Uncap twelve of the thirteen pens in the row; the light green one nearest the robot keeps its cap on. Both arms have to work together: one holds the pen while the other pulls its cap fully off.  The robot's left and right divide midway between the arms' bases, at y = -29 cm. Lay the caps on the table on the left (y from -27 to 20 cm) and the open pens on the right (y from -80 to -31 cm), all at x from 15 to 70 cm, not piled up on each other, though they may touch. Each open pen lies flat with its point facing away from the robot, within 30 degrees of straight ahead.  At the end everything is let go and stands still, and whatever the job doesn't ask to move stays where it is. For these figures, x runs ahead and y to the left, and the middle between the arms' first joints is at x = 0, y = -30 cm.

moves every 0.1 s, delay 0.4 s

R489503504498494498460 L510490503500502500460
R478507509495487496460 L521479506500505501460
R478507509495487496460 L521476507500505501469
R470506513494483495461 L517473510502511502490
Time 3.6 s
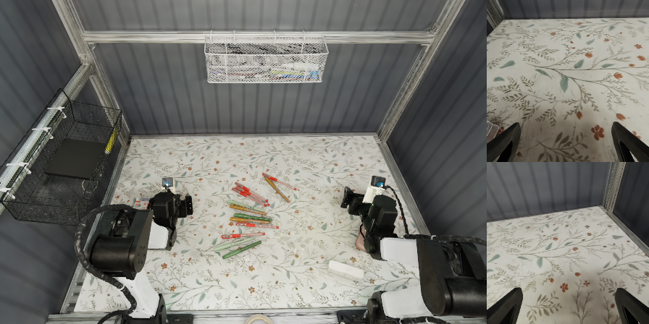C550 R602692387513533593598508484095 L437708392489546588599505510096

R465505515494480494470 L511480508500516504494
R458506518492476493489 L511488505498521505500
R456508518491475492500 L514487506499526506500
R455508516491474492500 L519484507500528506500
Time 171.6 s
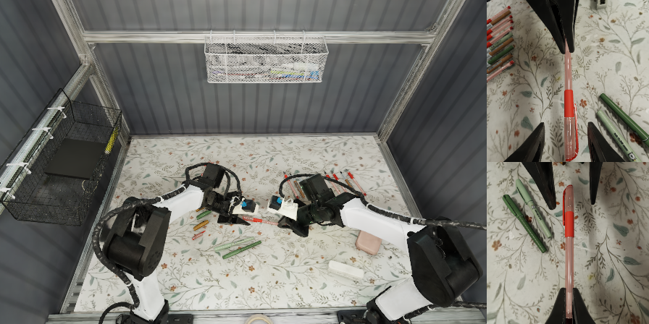C550 R530699358440578514523501597008 L506698365577564498477525406046

L499501500
hold
hold
hold
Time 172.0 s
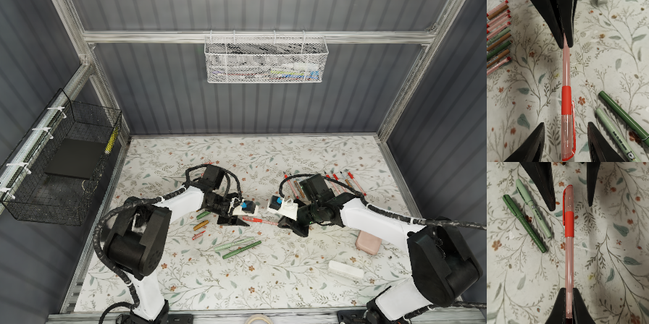C550 R530699359439578514523501597008 L506700365576565499478524406046

hold
R500501500499500500490 L500499500500500500460
L500499500500500500460
L500499500500500500475
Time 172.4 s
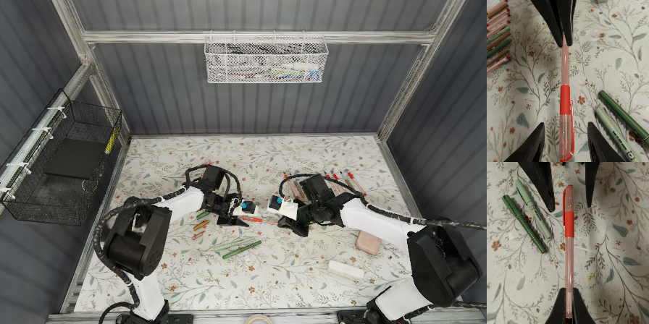C550 R530699359439578514523501597008 L506700365576565499478524406046

L501499500501500500489
L500499500500500500490
L500499500500500500490
R507505496497501496493 L494500504501498503490
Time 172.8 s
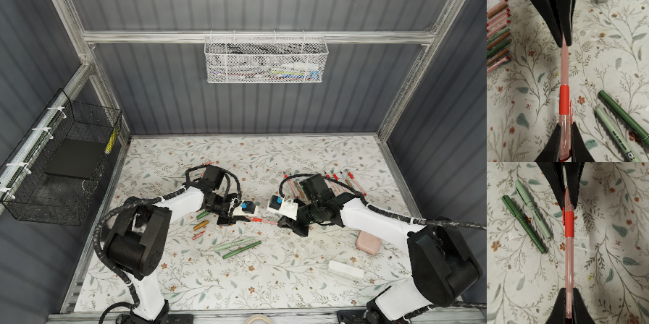C550 R530699359439578514523501597008 L505700365576565499478524406012

R514509493495503493493 L489502507501496505490
R521512490493504490493 L484503509501494507490
R528516487491505486493 L479504512501492510490
R534518484489506483493 L473505515501490512490
R540520480487507481493 L468505518502489514490
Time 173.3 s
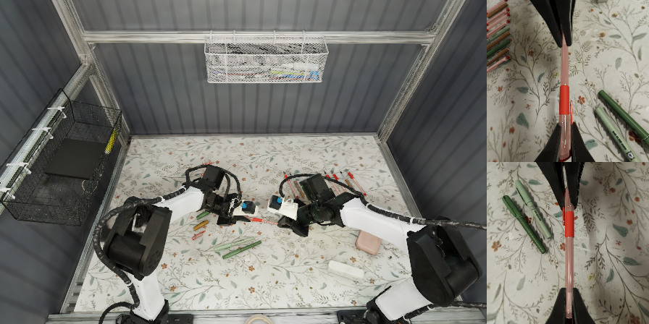C550 R530699359439578514523501597008 L505700364576565499478524405012

R548516479488507481493 L460501521503489513490
R555511478489507482493 L453496523503490512490
R552513494490515483493 L443498515501483510490
R540514511493521487493 L440501501498478507490
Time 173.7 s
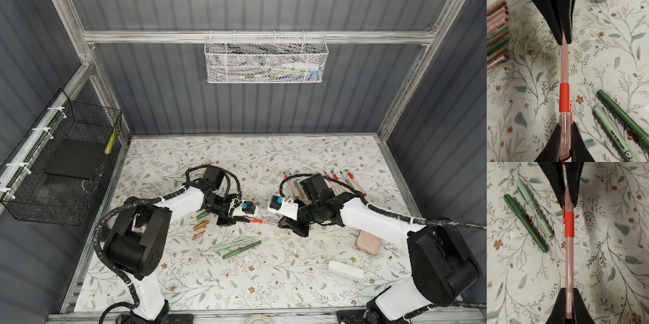C550 R530699358440579512524503597008 L505701364575566498478522405012

R515508514499514493493 L468496487498487502490
R505505526502517496493 L478494483498487498490
R501502538505521498493 L475495486498484496490
R500499535506518499493 L478497488498486497490
